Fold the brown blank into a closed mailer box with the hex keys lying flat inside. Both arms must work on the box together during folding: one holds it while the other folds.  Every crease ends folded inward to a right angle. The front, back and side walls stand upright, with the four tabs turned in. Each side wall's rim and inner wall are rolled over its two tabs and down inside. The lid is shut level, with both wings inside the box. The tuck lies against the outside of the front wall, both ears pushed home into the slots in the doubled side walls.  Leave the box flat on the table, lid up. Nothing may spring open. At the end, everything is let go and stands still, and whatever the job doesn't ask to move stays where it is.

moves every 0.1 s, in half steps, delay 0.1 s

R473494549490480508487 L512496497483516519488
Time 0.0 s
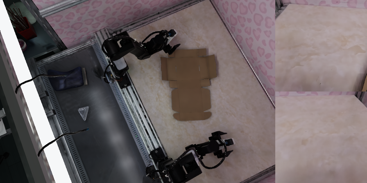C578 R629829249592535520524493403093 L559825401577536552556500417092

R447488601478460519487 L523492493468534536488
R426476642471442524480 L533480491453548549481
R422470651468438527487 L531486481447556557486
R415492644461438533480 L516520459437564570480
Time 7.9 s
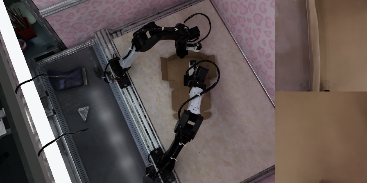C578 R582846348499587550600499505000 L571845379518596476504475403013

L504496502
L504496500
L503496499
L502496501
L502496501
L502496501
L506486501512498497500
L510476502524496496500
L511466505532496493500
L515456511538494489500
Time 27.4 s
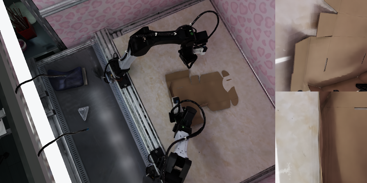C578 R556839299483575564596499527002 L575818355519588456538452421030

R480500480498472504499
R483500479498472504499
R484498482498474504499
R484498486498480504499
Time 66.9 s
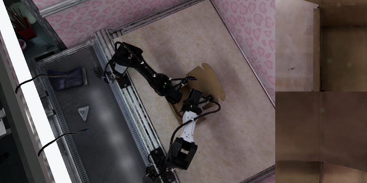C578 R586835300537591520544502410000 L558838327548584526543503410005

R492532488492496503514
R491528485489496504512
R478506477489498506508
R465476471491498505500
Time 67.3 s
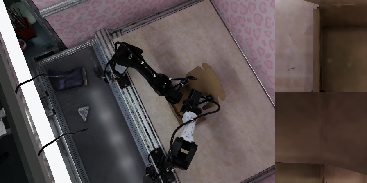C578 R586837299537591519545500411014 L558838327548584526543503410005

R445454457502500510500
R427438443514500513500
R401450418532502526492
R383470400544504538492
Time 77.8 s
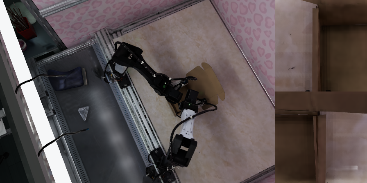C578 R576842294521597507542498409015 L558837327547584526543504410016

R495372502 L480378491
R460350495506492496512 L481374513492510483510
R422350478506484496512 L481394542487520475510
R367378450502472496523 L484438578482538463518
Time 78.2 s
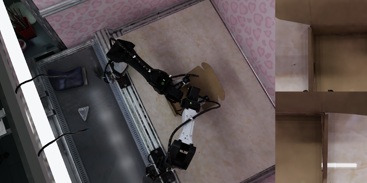C578 R572824296522597512546501411027 L557819326556581519538496408025

R337400434500466496517 L503468596476552452513
R324416429499464493525 L523478590473566439519
R324428424500464491517 L540464567470578427513
R328454433504468486508 L550444549467588417518
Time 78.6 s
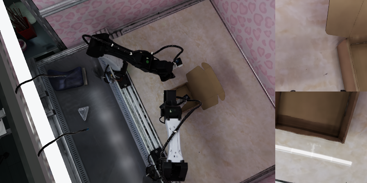C578 R540810288518597518567501426060 L554820349571571499523476406050

R329470446511468481500 L549432542469594409512
R334476451520470480500 L538428504480580423507
R337478452526472481500 L522432471491566439500
R345480440530474483500 L509436451499548453500
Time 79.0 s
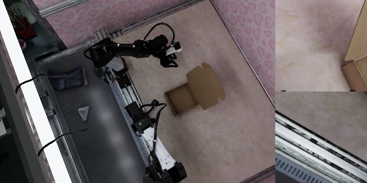C578 R507809278518594527585498448060 L560818360583547470490459409062

R349480427533474486500 L501450463502532468500
R355488447531478490500 L498470475503518479500
R359496476529484494500 L499480484502512486500
R362512518527490495500 L499484488503508488500
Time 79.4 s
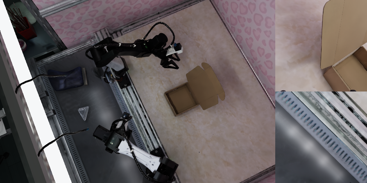C578 R479810265517590540594497467060 L561814356583538460476460411062

R358522541526490496500 L499486493502506490500
R351526551524486500500 L498490495501504494500
R345524550523484502500 L499492497
R343524550523480502500
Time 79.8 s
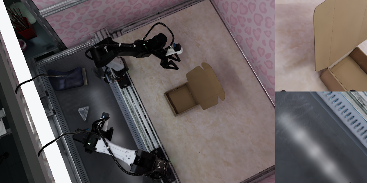C578 R455819271516587547596497472060 L560812355584535458472462412062

R342524547522478499500
R380516538519480498500
R417506528516484494500
R468492516512490492500
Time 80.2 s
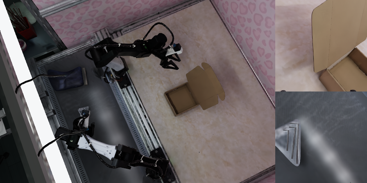C578 R432826276510584553598501480060 L560812354584535458471462412062

R491480511512492492500
R504480506510494492500
R504480506510496493500
R502480505509496495500
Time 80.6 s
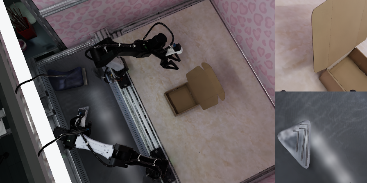C578 R430826277510583555598500482060 L560812354584535458471462412062

R502480505509496495500
R500484504506496496500
R501488503
R501494503
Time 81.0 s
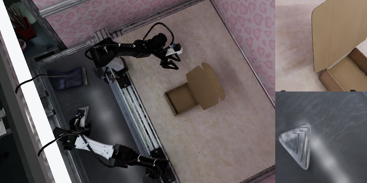C578 R430824277510581557599499484060 L560812354584535458471462412062

hold
hold
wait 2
R494518524499502502492
R490538546499504502492
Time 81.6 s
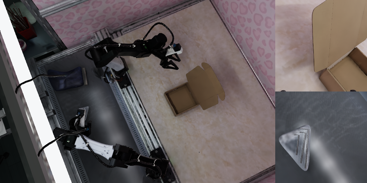C578 R431824278511581558599498484056 L560812355584535458472462412062

R487548553
R485564561500506500500
R481566562
R479546546
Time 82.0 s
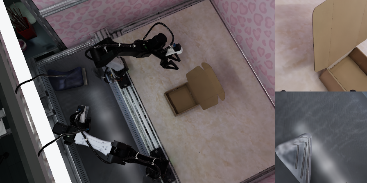C578 R429832285513581557598497482052 L560812355584535458472462412062

R481542533
R479538526
R480530520
R484534517
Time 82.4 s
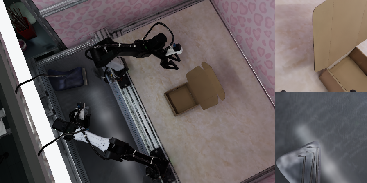C578 R426837289513581558598497483052 L560812355584535458472462412062

R488536517
R488528517
R493528515
R497528512
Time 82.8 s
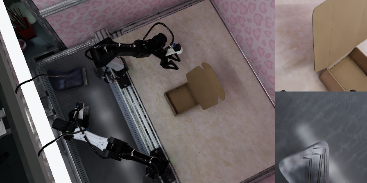C578 R425841289513581558598497483052 L560812355584535458472462412062

R499524513
R501528507
R505534504
R504532502
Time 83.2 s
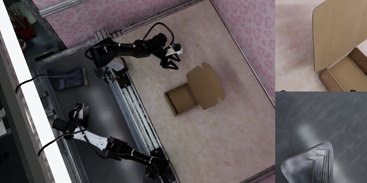C578 R424843290512581558599498483052 L560812355584535458472462412062

R501528498
R500526496
R502526496
R503522499
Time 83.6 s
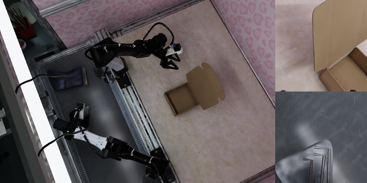C578 R424844290512580558598497483052 L560812355584535458472462412062

R503518497
R503518497
R504518495
R504518495496504500500
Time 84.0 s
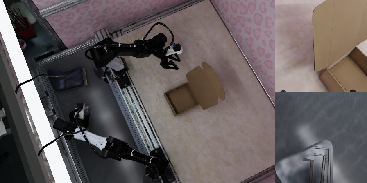C578 R424844290512580559598498483052 L560812355584535458472462412062

R504518495496504500500
R504518495494502499500
R502518495
R503506499
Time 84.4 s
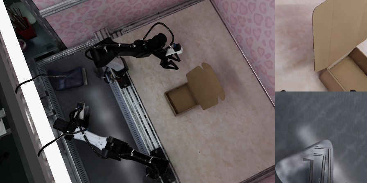C578 R424845290512580559598499481052 L560812355584535458472462412062

R503494503
R503496508496500500495
R502498510496498498495
R504504511498500499495
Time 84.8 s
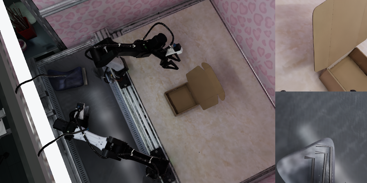C578 R424845290511581558598500481048 L560812355584535458472462412062

R503508508
R505508509
R506514507
R506520507
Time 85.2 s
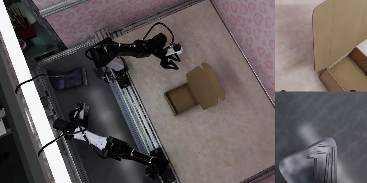C578 R423845290511581558598500481045 L560812355584535458472462412062

R506520507
R508520506497498497495
R509518504495498496495
R510518502495498496500
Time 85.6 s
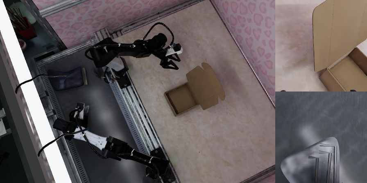C578 R423845290511580560598501481041 L560812355584535458472462412062

R508518501495500496500
R510518502494500495500
R508518501494500495500
R507518503494500495495
R507518503495500496495
R507518503495500496492
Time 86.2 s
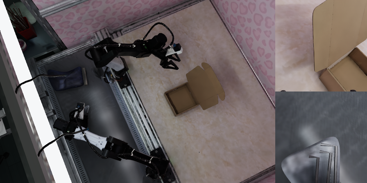C578 R423845291510580559598501481038 L560812355584535458472462412062

R506520501495500496492
R506520501495498496492
R506520501495498496500
R507520499495498496500
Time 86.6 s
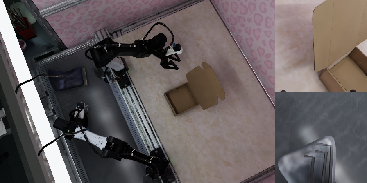C578 R424844291511580560598501481030 L560812355584535458472462412062

R505520498495498496500
R505520498495498496500
R505520498495498496495
R505520498495498496495
R505520498495498496492
R505522498495498496492
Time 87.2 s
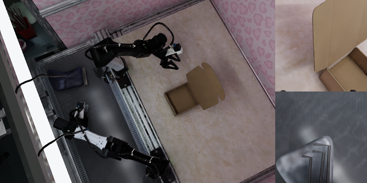C578 R424844291511579560598501481026 L560812355584535458472462412062

R504522495495498496492
R504522495495498496495
R504522495495498496495
R504522495495498496506
